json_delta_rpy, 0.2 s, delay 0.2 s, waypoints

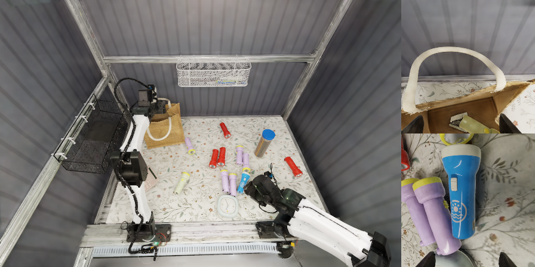R 160 -187 80, 48 26 -84, -42 -77 -48, 54. L 594 296 277, 83 -1 -55, -1 -100 0, 70. Camera -120 57 903, 62 -1 -78, -2 -100 -1

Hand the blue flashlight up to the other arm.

{"right": {"position": {"x": 21.9, "y": 16.9, "z": -28.9}, "rotation": {"roll": -4.6, "pitch": 8.5, "yaw": 0.8}, "grip": 0.59}, "left": {"position": {"x": -25.9, "y": -15.9, "z": 27.0}, "rotation": {"roll": -0.1, "pitch": -0.4, "yaw": -0.3}}}
